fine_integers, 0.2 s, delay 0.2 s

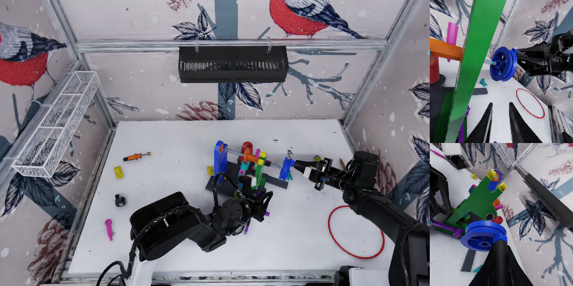R 344 -210 207, 57 80 -20, 64 -28 71, 18. L 279 -102 142, 64 -77 -5, -68 -59 44, 26. Camera -126 71 876, 65 0 -76, -1 -100 0
34388,-20951,20706,-14972,-18313,-19316,1759,27861,-10203,14190,17729,-3793,13515,2565

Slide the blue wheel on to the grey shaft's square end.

35317,-19955,20610,-15161,-18306,-19314,1198,27861,-10203,14209,17725,-3792,13518,2508
